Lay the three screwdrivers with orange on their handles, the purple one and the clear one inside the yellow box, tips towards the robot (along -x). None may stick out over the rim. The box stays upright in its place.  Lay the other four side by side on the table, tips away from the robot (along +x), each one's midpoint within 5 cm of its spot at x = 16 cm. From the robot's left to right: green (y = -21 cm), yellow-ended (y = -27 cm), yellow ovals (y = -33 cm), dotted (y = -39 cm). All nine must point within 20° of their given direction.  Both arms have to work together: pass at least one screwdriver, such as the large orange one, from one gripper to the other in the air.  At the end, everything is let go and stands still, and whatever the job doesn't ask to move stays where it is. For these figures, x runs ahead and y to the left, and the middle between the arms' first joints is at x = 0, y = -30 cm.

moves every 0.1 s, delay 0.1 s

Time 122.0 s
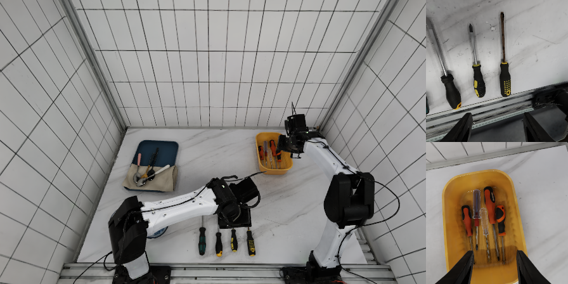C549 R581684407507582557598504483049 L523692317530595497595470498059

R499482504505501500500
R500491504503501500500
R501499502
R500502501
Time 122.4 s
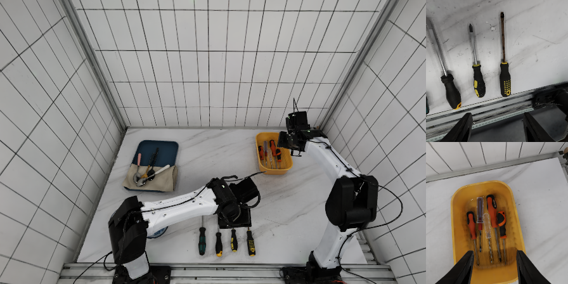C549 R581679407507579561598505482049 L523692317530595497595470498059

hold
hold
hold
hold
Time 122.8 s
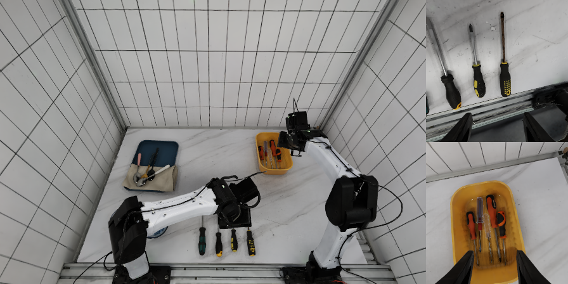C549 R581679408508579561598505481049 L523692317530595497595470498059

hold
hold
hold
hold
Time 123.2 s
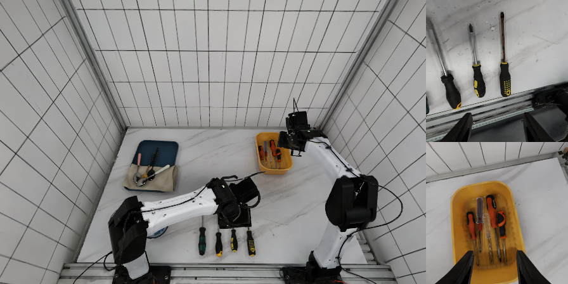C549 R581679408508579561598505481049 L523692317530595497595470498059

hold
R500502500
R500502500
R500502500
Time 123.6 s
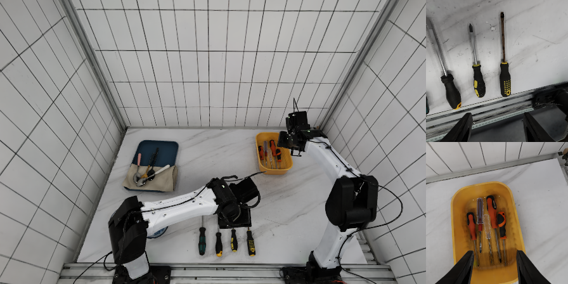C549 R581679408508579561598505481049 L523692317530595497595470498059

R500502500
R500502500
R500502500
R500502500
R500502500
R500502500
done
